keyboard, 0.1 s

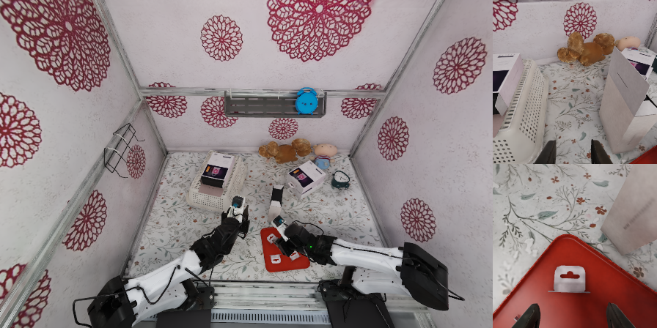R 141 867 323, -44 76 48, 73 0 68, 54. L -15 710 382, 33 27 90, 94 0 -34, 29. Camera 937, 0 76 65, 100 0 0

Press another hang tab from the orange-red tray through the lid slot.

R> a1 f4 s1 z2
